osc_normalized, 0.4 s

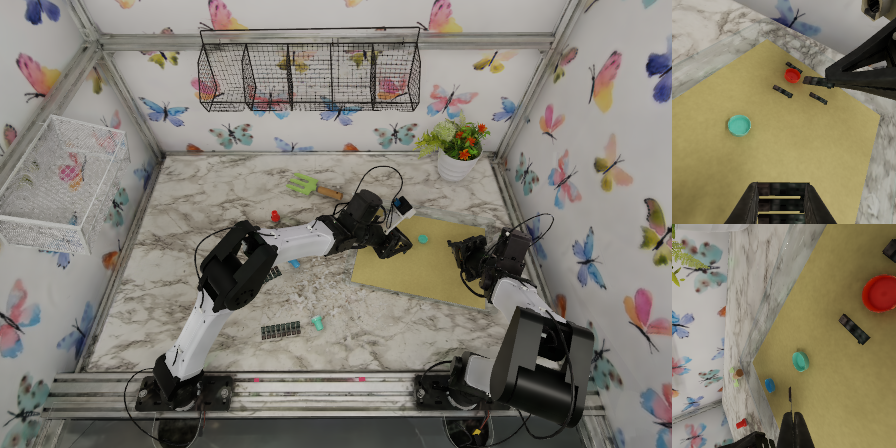R 324 -334 99, 78 24 -58, -51 -29 -81, 1. L 341 -204 91, 13 -84 -53, -91 -31 27, 31. Camera -142 -29 878, 57 0 -82, 0 -100 0

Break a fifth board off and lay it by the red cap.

[-0.054, -0.037, -0.242, 0.050, 0.104, -0.096, 1.00, 0.158, 0.676, 0.052, 0.339, 0.137, 0.229, 0.57]
